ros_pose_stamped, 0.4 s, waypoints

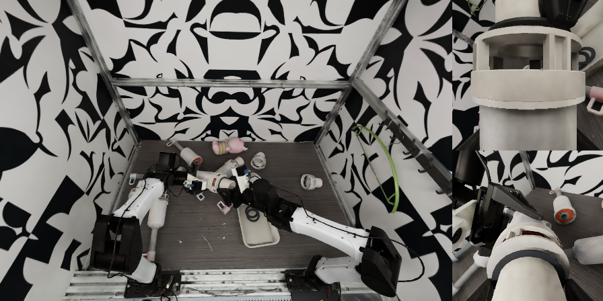R 286 30 241, 59 74 -33, 67 -68 -31, 63. L 341 105 209, 16 -92 -36, -71 15 -69, 71. Camera -91 66 900, 65 -5 -76, -3 -100 4
right_pose: {position: {x: 0.2865, y: 0.0305, z: 0.2406}, orientation: {x: -0.784, y: -0.225, z: -0.472, w: 0.334}}
right_gripper: {position: 0.0635}
left_pose: {position: {x: 0.3409, y: 0.1052, z: 0.2087}, orientation: {x: 0.362, y: -0.742, z: 0.542, w: 0.155}}
left_gripper: {position: 0.0715}

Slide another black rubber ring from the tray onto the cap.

right_pose: {position: {x: 0.2867, y: 0.0312, z: 0.2404}, orientation: {x: -0.782, y: -0.221, z: -0.475, w: 0.336}}
right_gripper: {position: 0.0799}
left_pose: {position: {x: 0.3398, y: 0.1032, z: 0.2091}, orientation: {x: 0.357, y: -0.744, z: 0.542, w: 0.159}}
left_gripper: {position: 0.0574}
